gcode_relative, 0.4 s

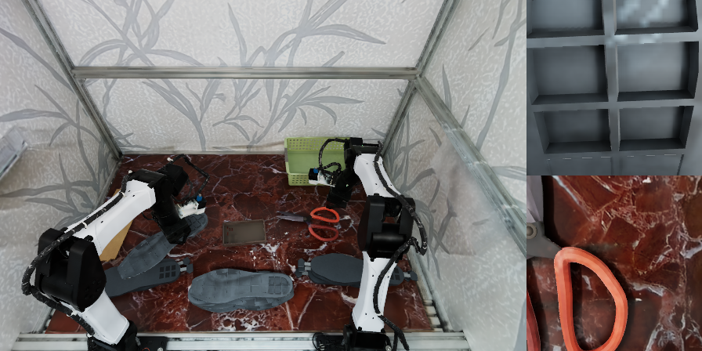R 444 -298 96, 13 23 -96, 94 -33 4, 76. L 291 204 122, -3 -1 -100, -76 -65 2, 67. Camera -124 -59 888, 64 0 -76, 0 -100 0

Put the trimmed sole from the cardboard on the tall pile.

T1 G91 G1 X0.4 Y0.4 Z0.1 A0.3 B-0.2 C-0.4 S75.3
T2 G91 G1 X-23.7 Y-39.1 Z-0.3 A-0.1 B-0.2 C-6.6 S26.5
